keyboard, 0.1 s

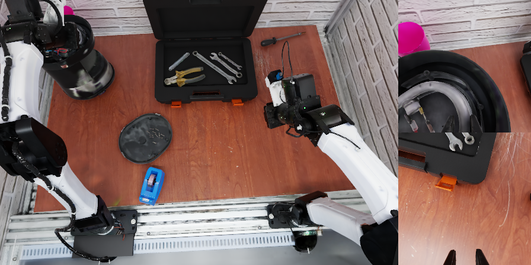R 223 691 336, -18 83 52, 95 1 32, 18. L -373 601 542, 5 70 71, 100 0 -7, 14. Camera 856, 1 94 35, 100 -1 0

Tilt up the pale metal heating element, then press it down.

L> x5
